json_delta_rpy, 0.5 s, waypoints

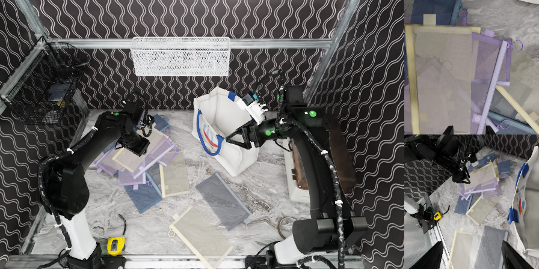R 306 -158 346, 26 79 -55, 74 -53 -41, 71. L 402 192 132, 25 -6 -97, -51 -86 -8, 40. Camera -129 -55 885, 63 0 -78, 0 -100 0

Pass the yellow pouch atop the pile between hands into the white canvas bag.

{"right": {"position": {"x": -4.6, "y": 3.5, "z": 7.9}, "rotation": {"roll": 1.9, "pitch": -0.2, "yaw": 1.9}, "grip": 0.75}, "left": {"position": {"x": -5.5, "y": -1.8, "z": -0.1}, "rotation": {"roll": 0.0, "pitch": 1.5, "yaw": -1.0}}}
